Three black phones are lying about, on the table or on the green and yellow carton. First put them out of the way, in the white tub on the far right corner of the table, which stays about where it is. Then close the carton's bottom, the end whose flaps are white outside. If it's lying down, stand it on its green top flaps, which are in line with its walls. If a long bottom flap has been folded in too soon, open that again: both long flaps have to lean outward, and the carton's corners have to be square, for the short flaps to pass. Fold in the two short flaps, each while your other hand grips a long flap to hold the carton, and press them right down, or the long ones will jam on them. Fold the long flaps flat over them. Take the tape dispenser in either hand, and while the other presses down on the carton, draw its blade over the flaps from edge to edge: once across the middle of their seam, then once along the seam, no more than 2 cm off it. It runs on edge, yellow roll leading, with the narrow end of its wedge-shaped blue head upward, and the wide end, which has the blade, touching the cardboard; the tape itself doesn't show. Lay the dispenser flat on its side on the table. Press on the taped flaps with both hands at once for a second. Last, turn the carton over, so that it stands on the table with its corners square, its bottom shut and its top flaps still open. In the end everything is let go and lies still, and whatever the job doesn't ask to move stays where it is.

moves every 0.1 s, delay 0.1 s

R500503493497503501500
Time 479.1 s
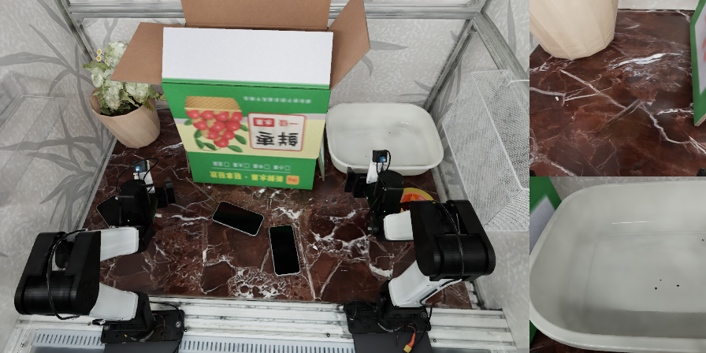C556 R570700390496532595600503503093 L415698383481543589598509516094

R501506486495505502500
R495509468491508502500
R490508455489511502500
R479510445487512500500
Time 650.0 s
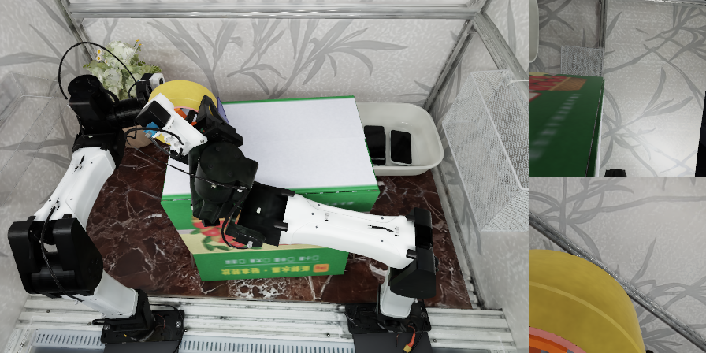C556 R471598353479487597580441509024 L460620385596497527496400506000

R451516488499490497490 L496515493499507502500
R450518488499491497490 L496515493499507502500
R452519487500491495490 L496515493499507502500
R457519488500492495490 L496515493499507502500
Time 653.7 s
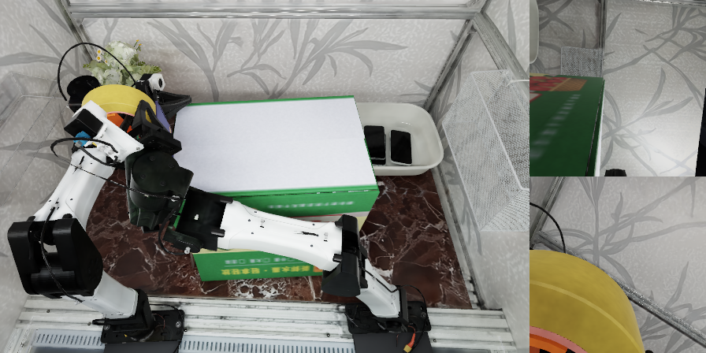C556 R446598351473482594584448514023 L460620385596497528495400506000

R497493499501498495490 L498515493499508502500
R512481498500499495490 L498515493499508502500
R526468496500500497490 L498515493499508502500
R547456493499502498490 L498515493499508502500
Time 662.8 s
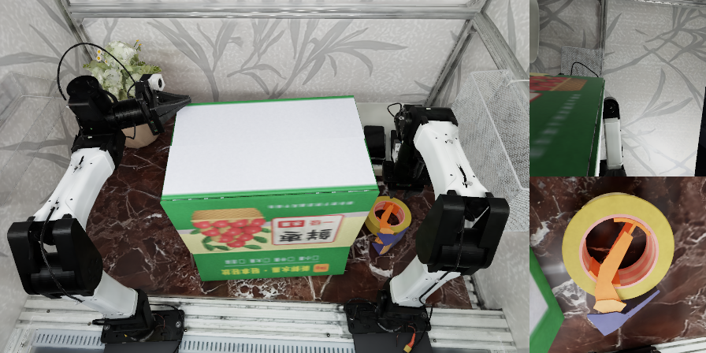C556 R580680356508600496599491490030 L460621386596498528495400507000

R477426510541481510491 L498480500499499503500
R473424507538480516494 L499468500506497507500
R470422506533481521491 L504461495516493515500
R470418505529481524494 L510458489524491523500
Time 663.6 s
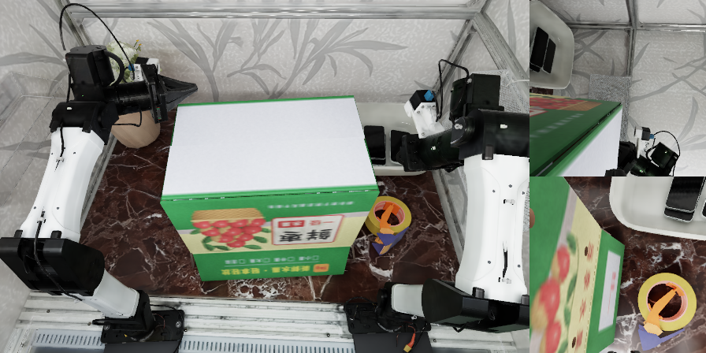C556 R568636354476581554597515520009 L465614386587522544522403506000

R464427508535490502500 L502493465529502548500
R459429508537492499500 L500495466528503549500
R450443506532492498495 L498493465526505547500
R449455506527495499495 L497492465524506545500
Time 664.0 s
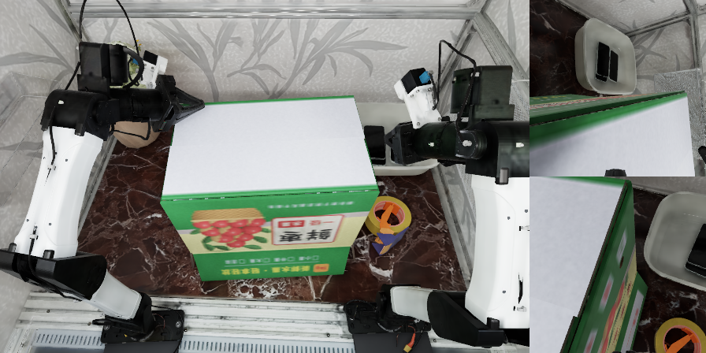C556 R558623353466568565593512536005 L469617377573548548558419493000

R448472507519495499500 L499488466522509538500
R449484508513496500500 L501483468520511532500
R460491510510498501500 L503480476518512521500
R467494511509499503500 L505480484517512513500
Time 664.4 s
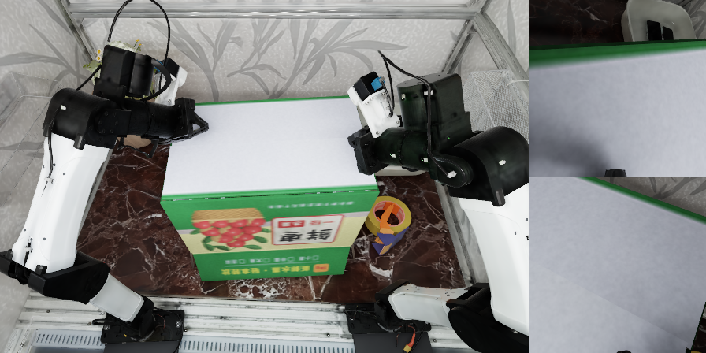C556 R537619348457562566584501554000 L472622364552570549585453476000

R479497512509501505500 L505487494514510505500
R486497511509501506500 L506490497513508500500
R492496508508501506500 L505493497510507498500
R495502505504501504500 L504500496505507499500
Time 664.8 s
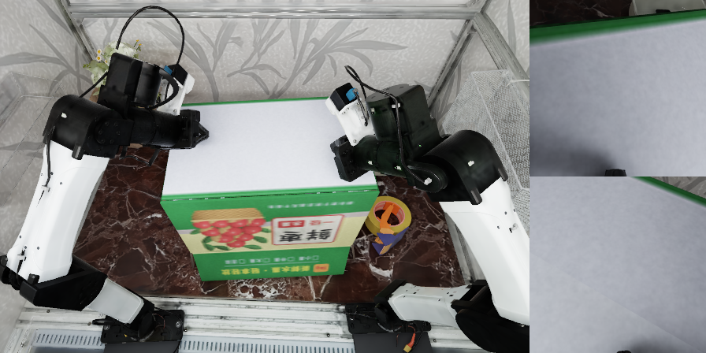C556 R531624349457562565583499556000 L473623361548571551588463469000

R496508504501501501500 L503505495501506500500
R497513502498501499500 L502510494498506501500
R497516502496501497500 L502513494497506502500
R498519501495501495500 L502516493495506503500
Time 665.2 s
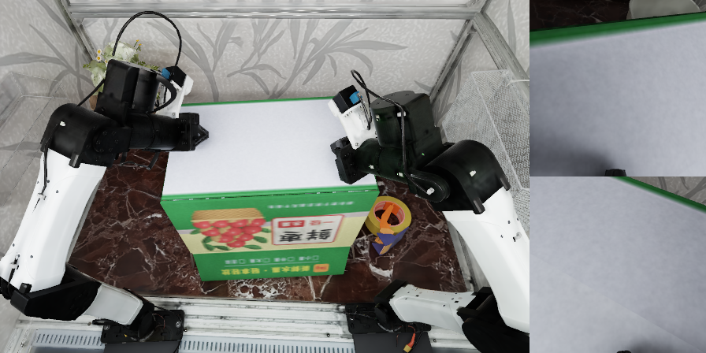C556 R531624349455559567583499556000 L472623361549569554587463468000

R498519501494501495500 L502516494494506503500
R499519500494501495500 L502517494493506503500
R499517500494500496500 L502517493493506503500
R499517500495500496500 L502517493493506503500
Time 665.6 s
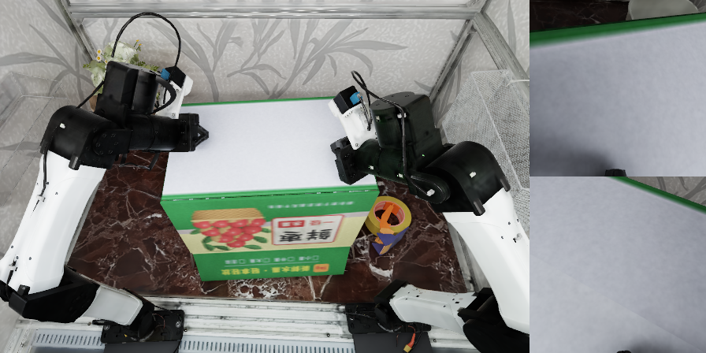C556 R531624349455558568583499556000 L473623361549568554587463467000

R498517500495500496500 L502517494493505503500
R498517500495500496500 L502517493493506503500
R499517501495501496500 L502517493493506503500
R499517500494501496500 L501517493493505503500
R498517500494500495500 L502517493493506503500
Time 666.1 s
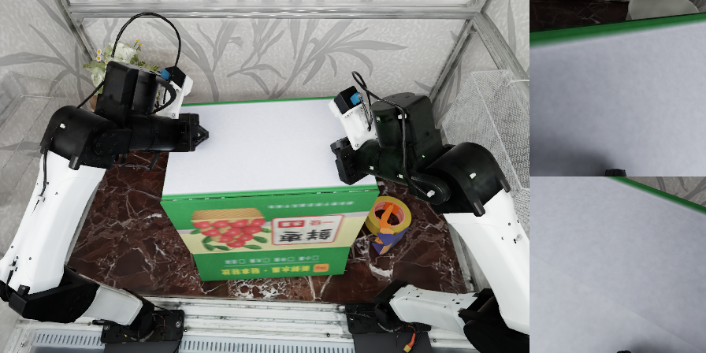C556 R531624349455558568583499556000 L473623361549568554587463467000

R498517500494500495500 L502517493493506503500
R498517500494500495500 L502517493493506503500
R498517500494500495500 L501517494493505503500
R498517500494500495500 L501517493493505503500
R498517500494500495500 L502517493493506503500
R498516500494500495500 L501517493493505503500
R498517500494500495500 L501517493493505503500
R498517500494500495500 L501517493493506503500
R498517500494500495500 L501517494493505504500
R498517500494500495500 L501517493493505504500
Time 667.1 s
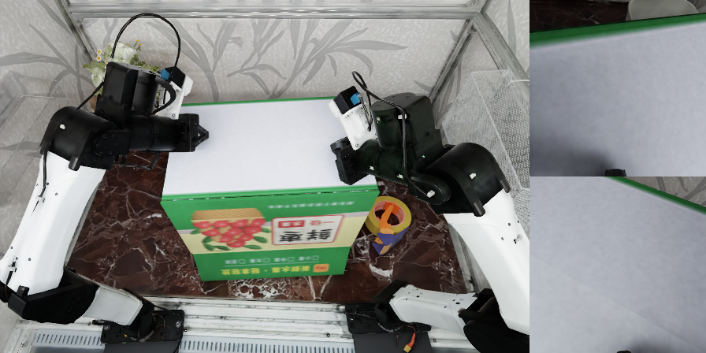C556 R531624349455558568583499556000 L473623361549568554587463467000

R498517500494500496500 L501517493493505503500
R496509504498500498500 L504511497495506501500
R493501508501500501500 L507504501498506498500
R492486513507502506500 L510490508503505493500
R491472518512504512500 L512476515508503488500
R495459522516508522514 L506462520513498482514
R501448524518512530506 L499447525519494475507
R512441524518516540509 L481437523525489469517
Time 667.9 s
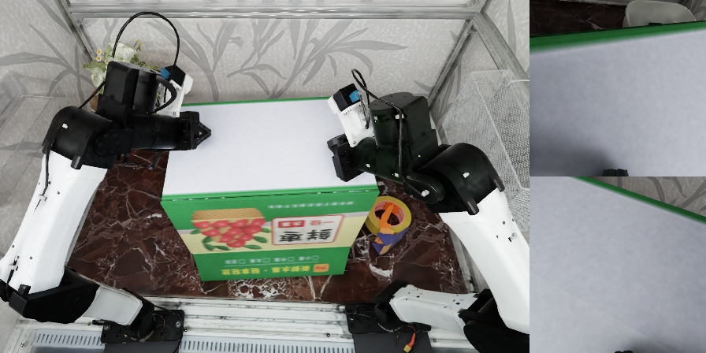C556 R531624352455554571585502553005 L473623363551566556586459470006

R519435521518517547500 L466429516529486465510
R523438521517513551520 L458428503533489461528
R522442522517509553515 L458430495537494460520
R522452523516503553525 L465444489537502461527
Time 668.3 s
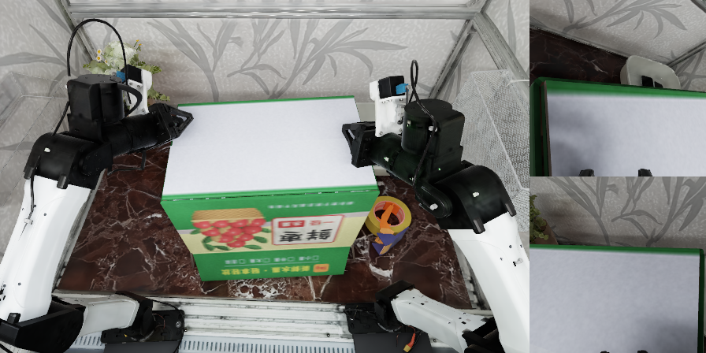C556 R540618359457532584589529534021 L459619369550546573577438486032

R520459520515498552518 L472453485536507464517
R520468514514492550527 L481464480534512468524
R518473507514488548518 L488470475533515472515
R515482497514485544526 L495477470531518477521
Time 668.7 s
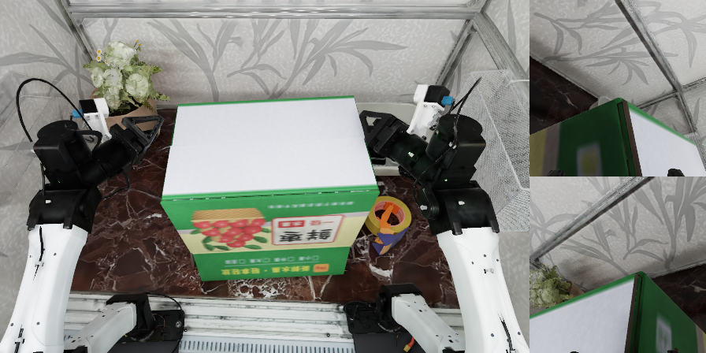C556 R553622368458512590569569523055 L443625369552517584550415486064

R512489488513483541517 L499481466530519482514
R507498477513482535522 L506488463529519488516
R503505470513481530513 L511495460528519493510
R495512465511481523511 L518502459525518497508
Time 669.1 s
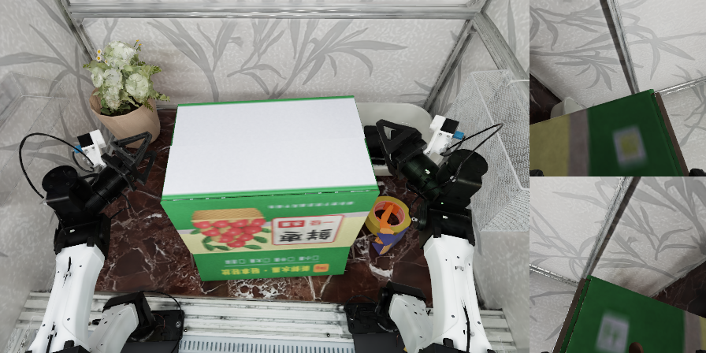C556 R562636369452495588531593522085 L437637366558495581522405479087

R489517463509481518505 L520506459524517500500
R485513466508483512500 L522506465521515502500
R484510471508486508500 L520505470518513504500
R488498481508491503500 L516495477516510506500
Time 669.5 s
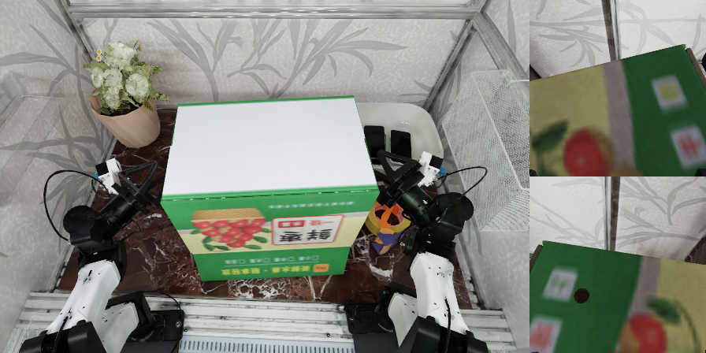C556 R561652361443488581503599517092 L440651358565486575506403476092

R492493488509495501500 L513490481515508507500
R496483492511498498500 L511480484516507509500
R498483494511500497500 L510479486516506509500
R499481495511500497500 L509478487515505509500
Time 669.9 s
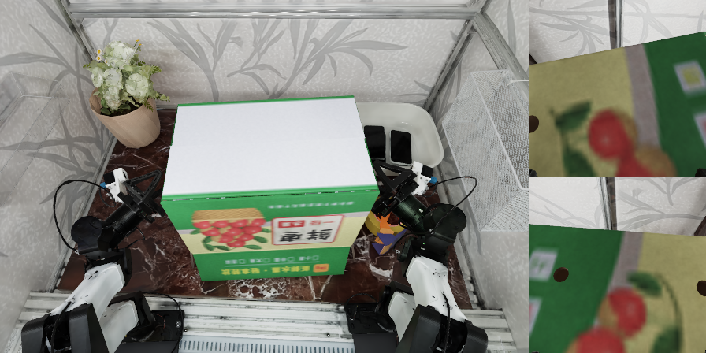C556 R559656359439487578496599514092 L441656357566484573503403477092

R499481495512500497500 L508479488515505509500
R499481496511500497500 L508479489514505509500
R499482496511501496500 L508479489514505509500
R499484496510501496500 L507481490513504508500
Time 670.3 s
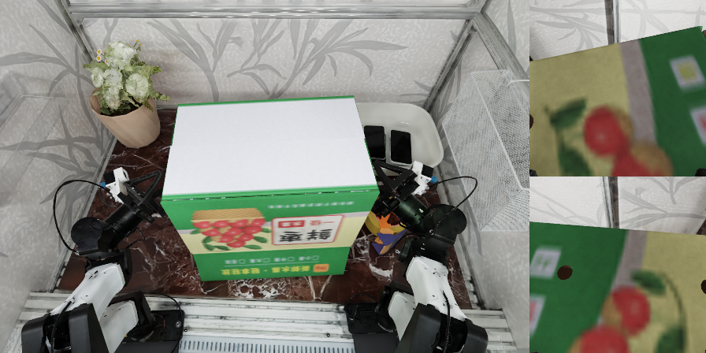C556 R559656358438486578496599515092 L442655356568484572503403475092

R499485497509501497500 L505482492512503508500
R500489498507501497500 L503484494511501506500
R500492500505501498500 L501488497508500504500
R501494500503501499500 L500493499504500502500
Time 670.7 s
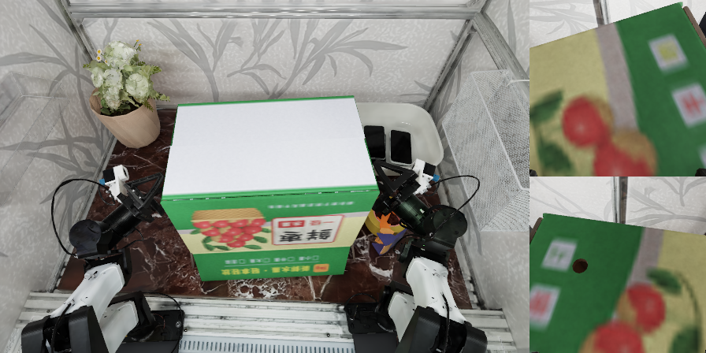C556 R559653357438483577499598521092 L444652353571481567507406466092

R501496501 L499497501
R501497501 L498500502
R501498501 L498501502
R501498501 L498502502
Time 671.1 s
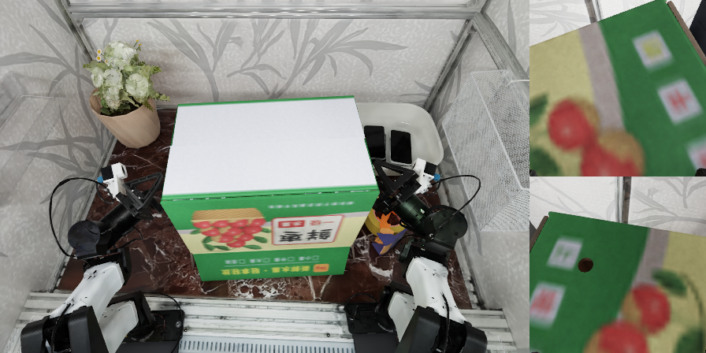C556 R559652357438482577500597523092 L444650353572480566509408462092

L498503502
L498503502
L498502502
L499502501
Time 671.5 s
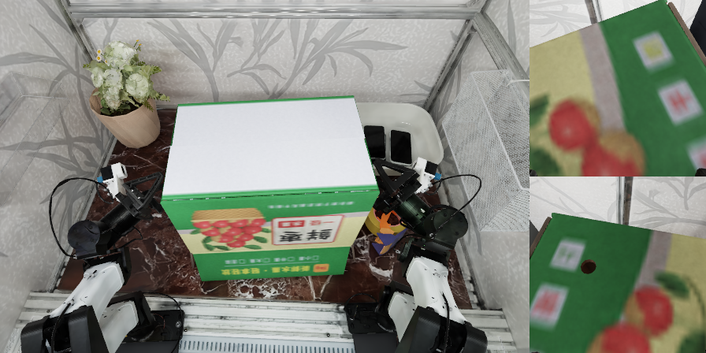C556 R559652357439481577500597524093 L444650353572480566509408463092

hold
hold
hold
hold
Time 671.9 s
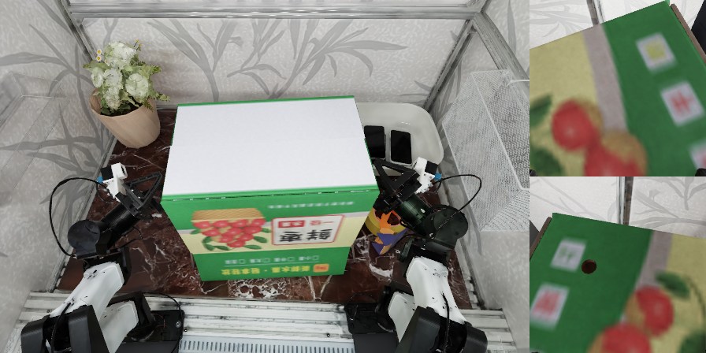C556 R559652357439481577500597524093 L443650353572480567508407463092

hold
hold
R497504499 L504500497501501500500
R494506497499499501500 L509501494503503500500
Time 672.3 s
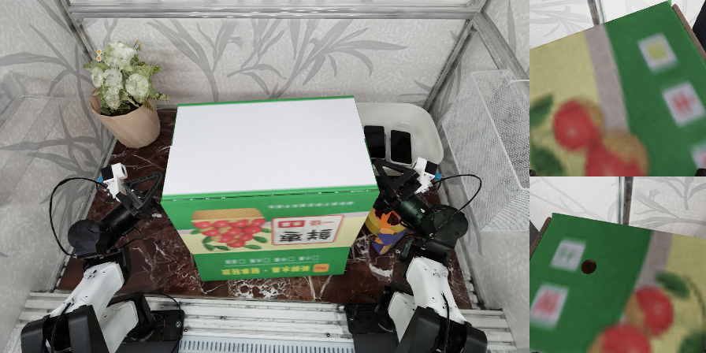C556 R559652357439481577500597524093 L443651353572480567508407464092

R487511492499497501500 L517505490503507501500
R481518487498496501500 L524510486503510501500
R476523482497492500500 L528516484500512501500
R475523480497491499500 L528517483499514501500
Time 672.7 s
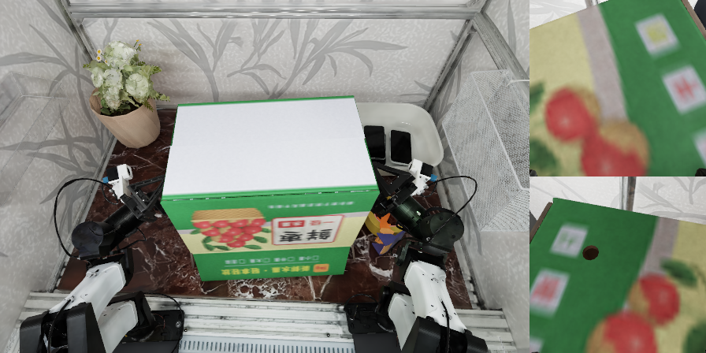C556 R555652354436480574500597526093 L448652351576480562506408462092

R477519481497488497500 L524515483499513503500
R478518480497486496500 L521513482499513504500
R475518477498482495500 L523514480499515505500
R471518473498478494500 L526515476498518506500
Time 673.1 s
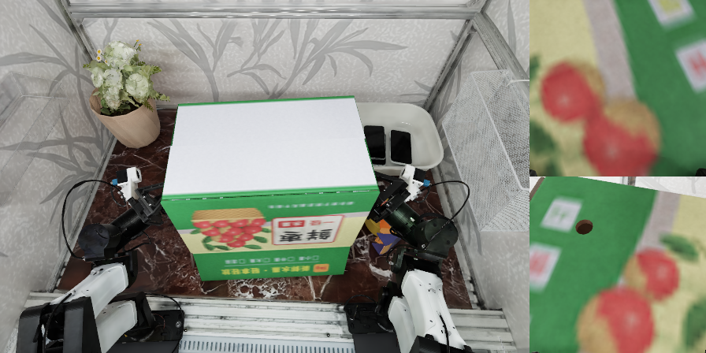C556 R552653352435479573499597526093 L451653350578479559504408462093

R469521472496477494500 L527519477496519506500
R468522471495476494500 L527522478493519506500
R469506471495475494500 L526507479493519506500
R469491472495475494500 L526491480492519505500
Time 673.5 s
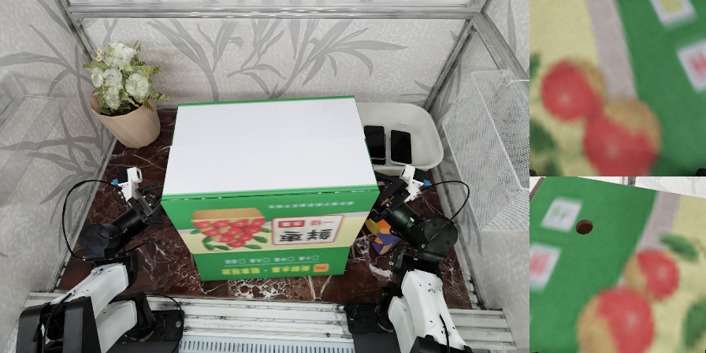C556 R552653352435480574499597526093 L451653350578479559503407463093

R469473471496474493500 L526473479495519506500
R469459470499473492500 L525458478499520507500
R469460470498472492500 L525459478498521507500
R469468469494470492500 L524465477496522507500
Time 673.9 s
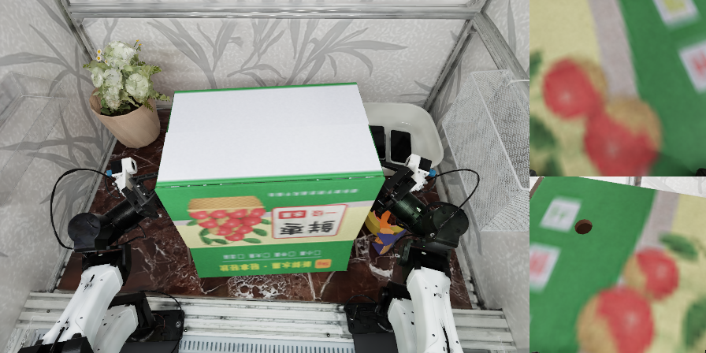C556 R552642353435481573499597524093 L451643350578481559503406466093

R467484469486469493500 L523480477488522506500
R466494469480467495500 L522489476483523505500
R466500470475468497500 L520496476478523503500
R465502470472468499500 L520500477475523502500
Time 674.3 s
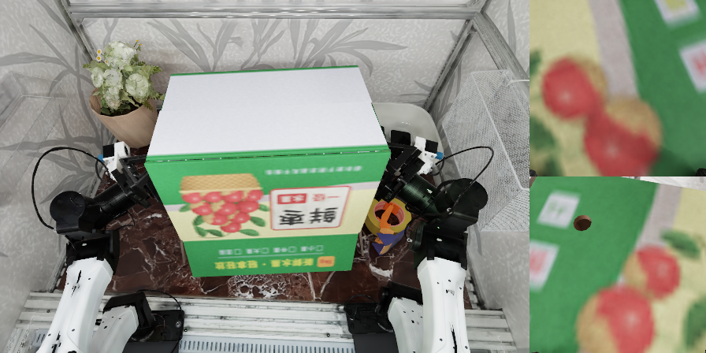C556 R552633354431490572500599513093 L450634352580487559502403477093

R464505472468469501500 L519503478471522499500
R463507472466470503500 L517506480469520497500
R462508473463471505500 L517507481466518495500
R463506474461473507500 L518506481465517494500
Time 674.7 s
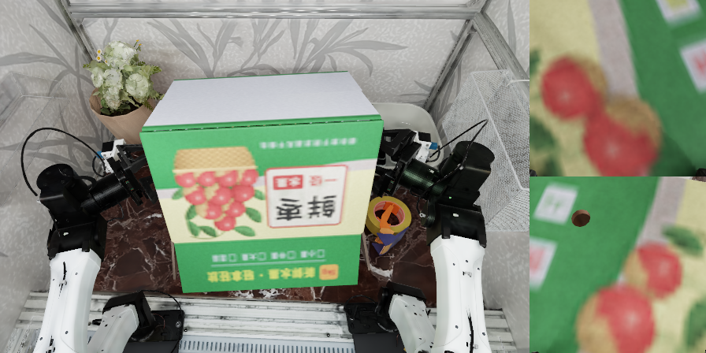C556 R549632358426511567501599485093 L448634355580503560500400504093

R463502476460475509500 L519502481464516493500
R463499476460477510500 L519499482464513492500
R461496477460478512500 L520497484464512491500
R461493477460479513500 L521495485464511490500
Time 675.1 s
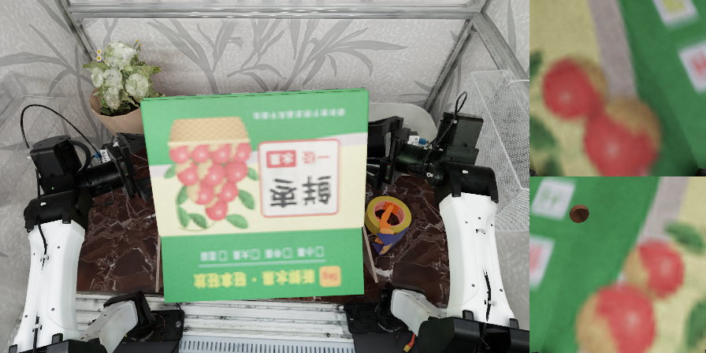C556 R546634362423532555502588452093 L445636359578524558499408539093

R461494480460481514500 L523495487465511490500
R462495482461482515500 L525496488466512489500
R463503484462484515500 L527502489468512487500
R463507486463485516500 L529506490469512485500
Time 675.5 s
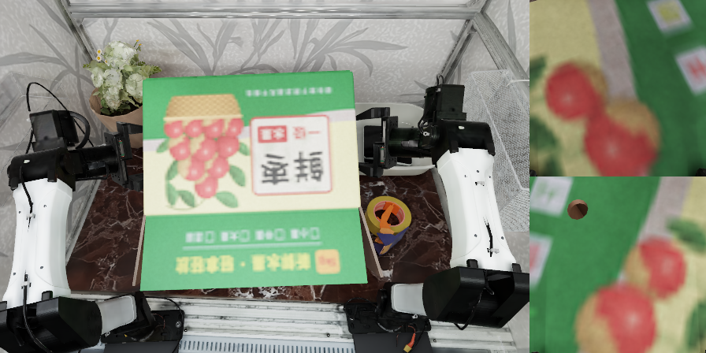C556 R543637367421546540503568426093 L442639364573544552499425566093

R464514486465486516500 L530513491471513484500
R465517487467487517500 L532514493473513482500
R466519487471488518500 L533516494478513480500
R466519488475489518500 L534516495482513478500
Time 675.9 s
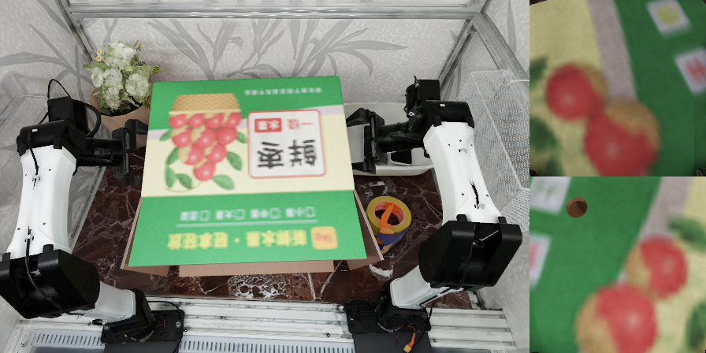C556 R541647372419553524503545411093 L440649368573557538498446584093

R467519487481490519500 L534516493488513477500
R468522486486490520500 L533519493493513476500
R469523485490490521500 L533521491497512475500
R469521486493491521500 L532519492500512474500
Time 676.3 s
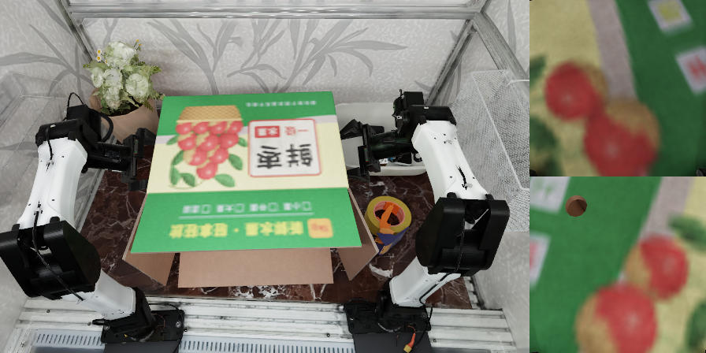C556 R541661374418555516503532405093 L439662369575559529498459591093

R470519486495491521500 L532517492502511474500
R470517486495491521500 L531516492502510474500
R470509485495491521500 L531508491501510475500
R470502483494492521500 L531500491501509476500
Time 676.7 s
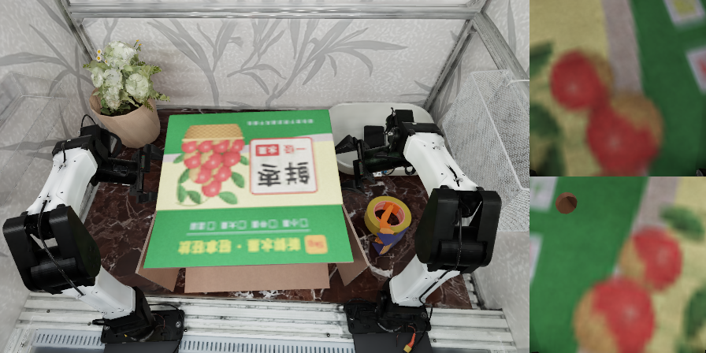C556 R541674373418556514503529404093 L439676369579556525498462593093

R471494482494492521500 L531492491501509477500
R471489481493492521500 L531488490501508478500
R471485482493492521500 L531484490501507478500
R471484482493492521500 L531483490501507479500
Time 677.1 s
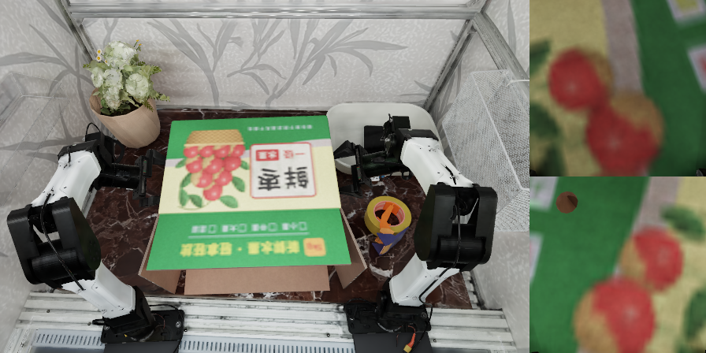C556 R541677373418555514503528404093 L439680369581553523498463593093

R471484481494492521500 L531482489500507480500
R471483481494492521500 L531481489500507480500
R471483481494492521500 L531481489500507480500
R471483481493492520500 L531481489500507480500
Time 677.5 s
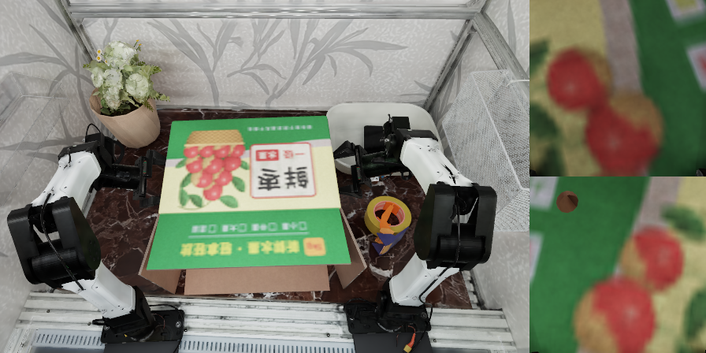C556 R540678373418555514503528404093 L439680369582553524498462592093

R471483481493492520500 L531481489500507480500
R471483481493492520500 L531481489500507480500
R472483482494492521500 L530483489499507483500
R473483483495492521500 L529486489498506487500
R474484485496493522500 L529485489497506490500
R476485486497493522500 L529485489497506494500
R477486486496493522500 L531482489498507494500
R478485487496494521500 L532478489499507493500
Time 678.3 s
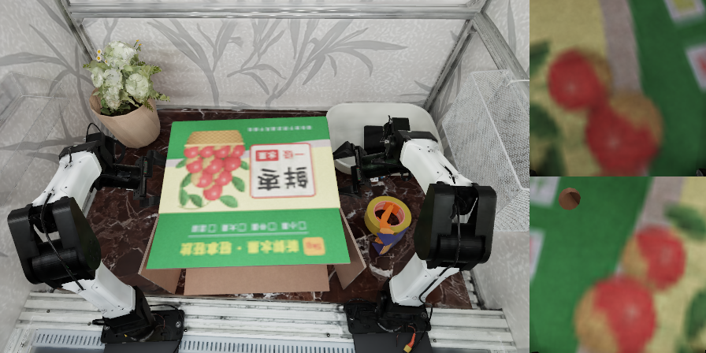C556 R540678373417554514503529404093 L439681369580555524498463593093

R477484486496494521500 L532478488500508492500
R477484486495494520500 L531478487501508490500
R477484486495494519500 L531479487501508489500
R477483486495494519500 L531478487501508488500
